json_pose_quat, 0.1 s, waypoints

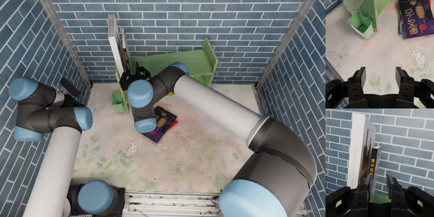R 471 180 438, 96 27 3, 26 -95 16, 24. L 338 400 306, 33 -26 -91, -67 -74 -3, 47. Camera -113 29 1000, 55 3 -83, 2 -100 -2
{"right": {"position": [0.471, 0.180, 0.438], "rotation": [0.040, -0.681, -0.149, -0.716], "gripper": 0.024}, "left": {"position": [0.338, 0.400, 0.306], "rotation": [0.061, 0.910, -0.355, 0.204], "gripper": 0.047}}

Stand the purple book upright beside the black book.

{"right": {"position": [0.462, 0.167, 0.444], "rotation": [0.031, -0.675, -0.181, -0.714]}, "left": {"position": [0.339, 0.401, 0.306], "rotation": [0.060, 0.909, -0.356, 0.208]}}
